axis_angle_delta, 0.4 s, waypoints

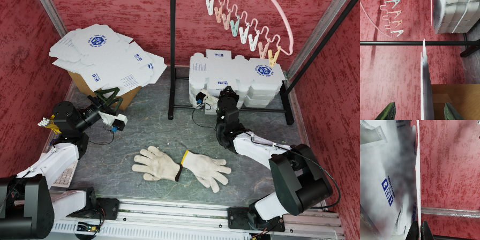R 437 -188 212, 98 -16 -13, 13 -2 99, 2. L 350 221 249, 78 -63 0, 0 0 -100, 54. Camera -88 -23 853, 50 2 -86, 6 -100 1

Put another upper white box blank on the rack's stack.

right rotation: -0.63 0.71 -0.31 0.1; gripper: 0.0
left position: 0.0 0.0 0.0; gripper: 0.0
